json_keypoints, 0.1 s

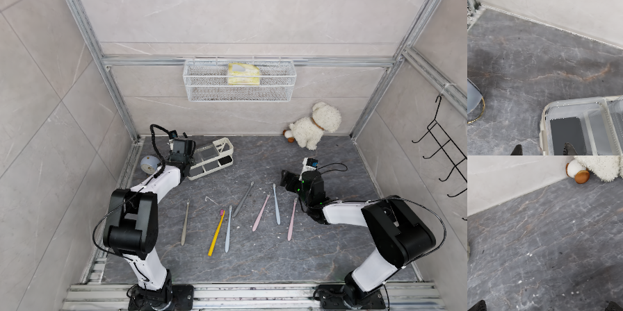R 420 -170 111, 90 14 -42, -4 -92 -38, 85. L 482 290 153, 74 22 -63, 34 -94 7, 25. Camera -122 86 885, 64 -1 -77, -1 -100 1
{"right": {"points": [312.4, -185.9, 161.0, 422.1, -121.0, 130.7, 418.0, -218.0, 90.4]}, "left": {"points": [392.6, 263.1, 228.8, 489.5, 268.4, 154.7, 474.3, 310.9, 151.7]}}

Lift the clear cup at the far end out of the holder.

{"right": {"points": [331.0, -159.3, 162.6, 439.7, -89.6, 142.1, 435.5, -177.2, 86.1]}, "left": {"points": [409.2, 255.0, 237.2, 500.8, 269.5, 157.9, 482.1, 309.2, 155.7]}}
